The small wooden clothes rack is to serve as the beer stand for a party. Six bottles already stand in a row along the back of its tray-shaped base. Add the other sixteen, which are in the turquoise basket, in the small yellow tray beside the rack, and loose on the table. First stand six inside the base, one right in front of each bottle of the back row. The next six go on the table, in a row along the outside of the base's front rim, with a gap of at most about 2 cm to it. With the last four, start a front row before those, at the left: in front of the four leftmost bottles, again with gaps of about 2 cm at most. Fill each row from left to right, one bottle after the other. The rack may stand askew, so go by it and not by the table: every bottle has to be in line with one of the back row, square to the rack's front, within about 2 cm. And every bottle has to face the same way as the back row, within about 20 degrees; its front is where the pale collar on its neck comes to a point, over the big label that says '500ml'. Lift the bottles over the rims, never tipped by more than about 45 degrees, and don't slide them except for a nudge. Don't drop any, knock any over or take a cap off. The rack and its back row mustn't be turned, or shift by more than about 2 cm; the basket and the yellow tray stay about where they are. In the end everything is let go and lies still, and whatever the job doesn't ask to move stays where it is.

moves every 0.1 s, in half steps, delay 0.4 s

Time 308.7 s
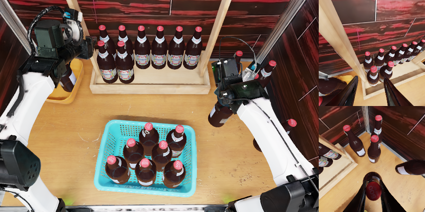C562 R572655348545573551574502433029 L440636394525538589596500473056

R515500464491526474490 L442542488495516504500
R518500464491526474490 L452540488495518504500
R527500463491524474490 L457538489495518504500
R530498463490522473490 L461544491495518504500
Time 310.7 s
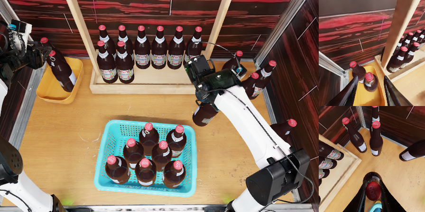C562 R559657347549575544560507420029 L399644389533537587593504463056

R506502495 L496558505488508497500
R503504498 L501554504488508497500
R502504499 L504550505488508497500
L506550505489508496500
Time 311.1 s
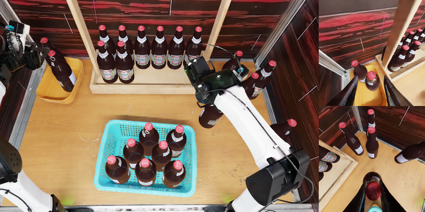C562 R562656345555573542559502419029 L397645389533538587593504463056

L506550505489508496500
L505552504488508497500
L504552505488506497500
L504546505490506497500
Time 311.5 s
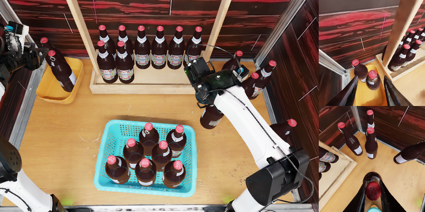C562 R562656345556572541559501419029 L396646389533538586592504462056

L503530500493504498500
L503510498
hold
hold
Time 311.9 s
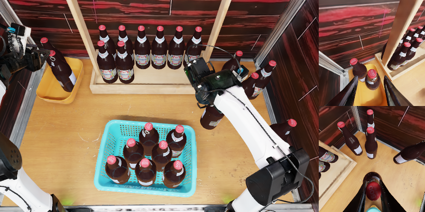C562 R562656345556572541559500419029 L397648389535539585592503461056

hold
hold
hold
hold
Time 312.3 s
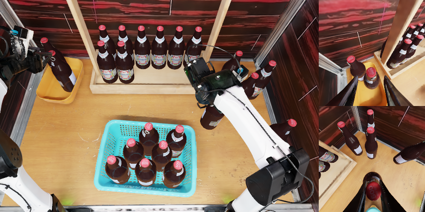C562 R562656345556572541559500420029 L397652389537541583591501459056

R499508496 L502508506
R497516492 L504516512
R497524492 L507528520
R497522492 L511540529
R496514495 L512550533
R496510498507500502490 L515554537
R496504498508500504490 L515548534
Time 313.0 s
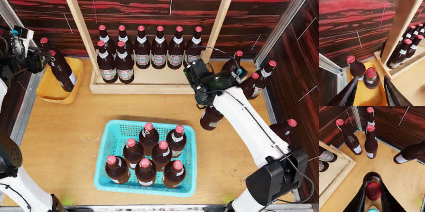C562 R562659345556572540559499420029 L397652390537541583591501459056

R495504496507500502490 L511542532
R495506496 L508532524500494500492
R495510496 L505526521500494500492
R495510496 L503520515499496498482
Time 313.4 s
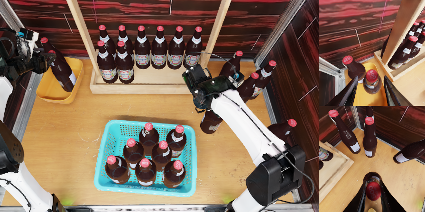C562 R563663344557572539559497420029 L398658393538541583591501458056

R494510495 L503518510499496498486
R494508495 L502516509499496498492
R494510495 L502512509
R494508495 L502512509
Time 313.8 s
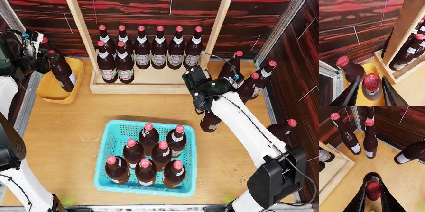C562 R563663344557571541559499420029 L399661396538541583591502458045

R494508495 L502512509
R495508496 L500512507499496498486
R495508496 L501512504497496500486
R495508496 L497512502497498500492
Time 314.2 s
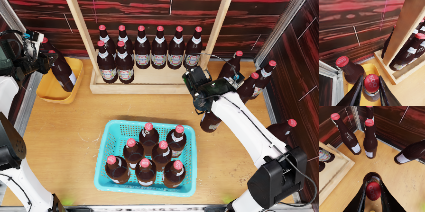C562 R563663344557571542559499420029 L399662396538541583591502458035

R493508498 L498512501497498500492
R493508498 L498510501497498500492
R494508499 L498486504507500502472
R494508499 L500464507514502505490
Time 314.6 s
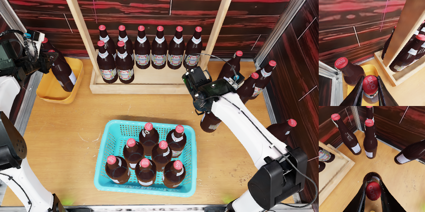C562 R563663344557570542560499420029 L400662397537541584591501459029

R494508499 L502452509516504505490
R494508499 L502454509516504505490
R494508499 L499454508516502505490
R494508499 L499454508516502505490
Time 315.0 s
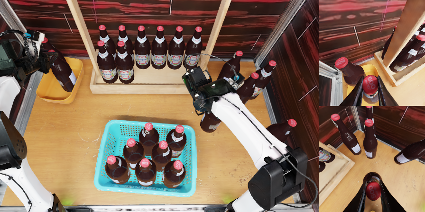C562 R563663344558570542559500419029 L400662397537540584591501459029

R494508499 L499454508516502505490
R494508499 L499454508516502505490
R494506499 L499454508516502505490
R494508499 L499456508516502505490
R494506499 L500456507516502505490
R494506499 L500456507515502507490
R494506499 L500456507515504507490
R494506499 L500458507515504507490
R494506499 L502458506514504505490
R496506498 L499452506511494504490
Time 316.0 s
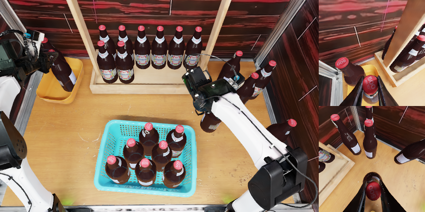C562 R563663344558570542559500419029 L400662397537540584592501460029

R497506500 L497448502507482502490
R497506500 L496438501507478502490
R497506500 L499430496506478501490
R497506500 L497424490508480501490
R497504500 L497420485508482501490
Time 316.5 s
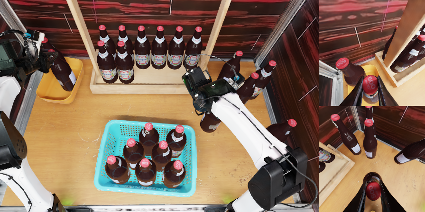C562 R563663344558570542559500419029 L400662398535540585592502461029

R497504500 L495414484510484500490
R497504500 L499408481512484499490
R497504500 L500410480513488500490
R497504500 L502410476509488498490
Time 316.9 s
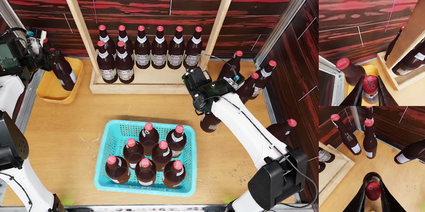C562 R563663344558570542559500419029 L400662399529542586594502467029

R497504500 L507410472508488497490
R497504500 L508410474508492497490
R497504500 L511410477510494497490
R497504500 L512410479513498498490
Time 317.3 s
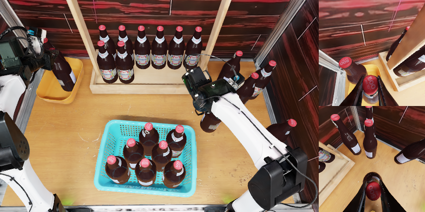C562 R563663344558570542559500419029 L399662400523544587596502474029

R497504500 L510410483516498498490
L510410483516498498490
R499504498 L510410483516498498490
L511414484516500501490
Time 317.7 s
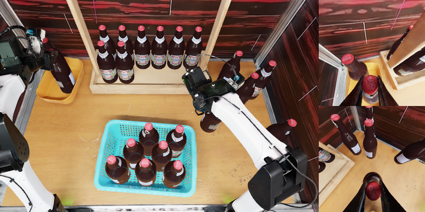C562 R563663344558570542559500419029 L399662398520547586597500477029

L509424488516500501490
L505448494511502502490
L500476500507502500490
L499498506
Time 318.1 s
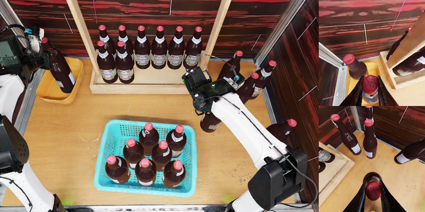C562 R563663344558570542559500419029 L399659397519546587598500479029

L498506507
L500506507
L500506507
L500506507
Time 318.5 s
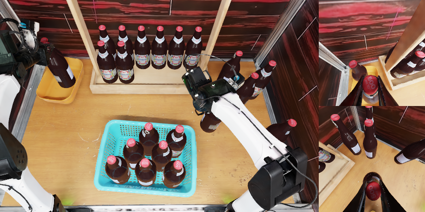C562 R563663344558570542559500419029 L400650395519541589598501479029

L499506508
L498506507
L498506507
L498506507
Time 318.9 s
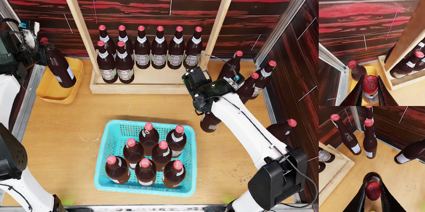C562 R563663344558570542559500419029 L401649395520541589598501478029

L498508507
L499506506
L498500504
R500504500500500503529 L498482501501494502490
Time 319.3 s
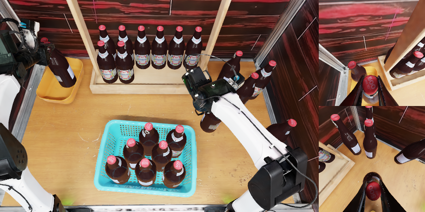C562 R563663344558570542559500419029 L401649396520541589597501477029

R497504500500500503529 L499466498502490503490
R500502500498500501525 L495442494504480502490
R518492497499502488500 L493426488501472502490
R522478493498502484500 L495420466500464500490
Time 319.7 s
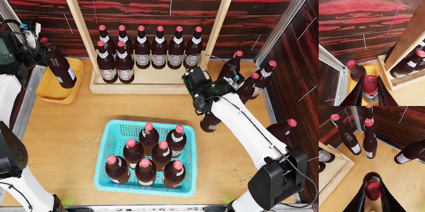C562 R563664344557570542559500419030 L401651396521542589597500477029

R517466490499502481500 L495410446500460500490
R507444485500502483500 L495416416502454499490
R495424479503500483500 L493424393503450500490
R500436480503502483500 L489446408503460500490
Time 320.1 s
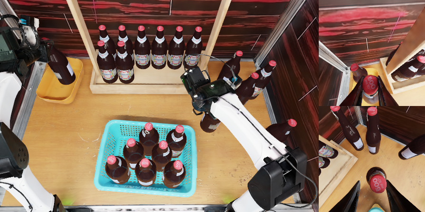C562 R559666344551575542560505420056 L400647398514540590599502483029

R504438475500500483500 L487474408498460501490
R506438471497500482500 L485500409496456501490
R504436475498488484500 L486520396493452500490
R506442478499478486500 L488520390493450500490
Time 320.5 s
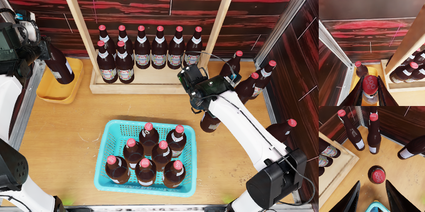C562 R556660343550575544561505421056 L403636390500539592600502499029

R523452488498466484500 L485508392497450500490
R534452495500458487500 L482502394500450503490
R543456508502450489500 L476506396501448504490
R549464523502448493500 L472518399496448505490
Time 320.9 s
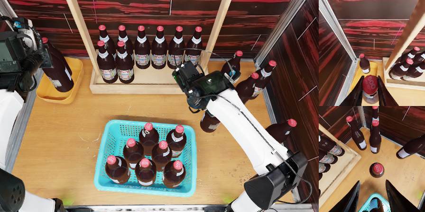C562 R552653341549575545562505422056 L404635380489540591599502511029

R552474536501444492500 L469534401494446505490
R549480543502440493500 L466548403490446507490
R548482549504436492500 L461560410489446508490
R550482550505434494500 L457566415488446511490
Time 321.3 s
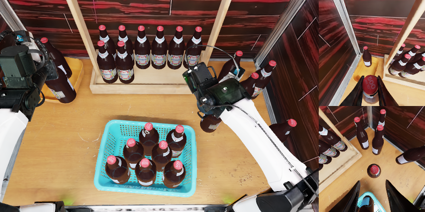C562 R555650338543574551575502434056 L408635367477541588597500525029

R549478553507432492500 L454566427490448510490
R548480554507432492500 L453564433491450512490
R544480550507432492500 L454558442493456510490
R541484549507434492500 L457554445496458511490
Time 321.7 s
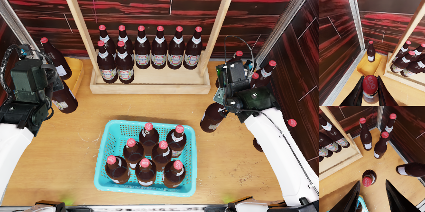C562 R566650342531577557588500452056 L410638357465541584592500538029

R538488549507436492500 L459546451498462511490
R537484550510440493500 L461538457501464512490
R533478545511444492500 L463532460503466510490
R532474543511446492500 L463528463503468510490
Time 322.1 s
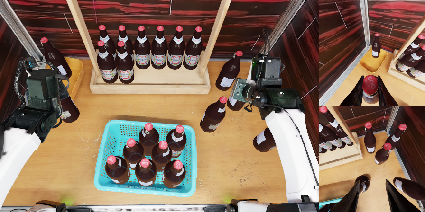C562 R578650349512578562598501479056 L409647351455544577587501550029

R531476539511450492500 L464528465502470509490
R531484532507454492500 L465528466500472510490
R528490521505458494500 L465528466497472510490
R526492518504460495500 L465530466496474511490
